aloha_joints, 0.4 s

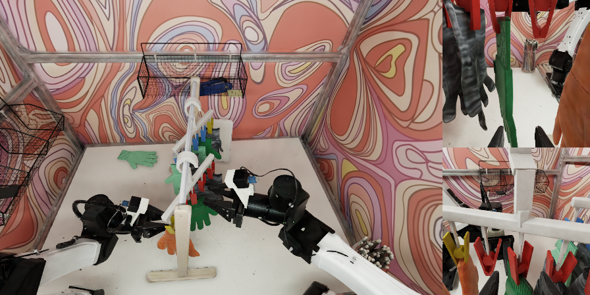R joints 38 59 43 12 -38 -3, 209 -17 333, 25 97 -5, 97 -25 -1, 38. L joints -8 76 15 59 81 0, 201 104 201, 1 -100 0, -100 -1 3, 29. Camera -62 -29 807, 68 -3 -74, -1 -100 3
[-0.146, 1.323, 0.265, 1.032, 1.415, -0.001, 0.30, 0.665, 1.029, 0.747, 0.212, -0.660, -0.044, 0.40]

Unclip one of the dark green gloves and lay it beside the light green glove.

[-0.316, 1.470, 0.395, 1.052, 1.267, 0.015, 0.30, 0.675, 1.076, 0.754, 0.254, -0.667, -0.041, 0.41]
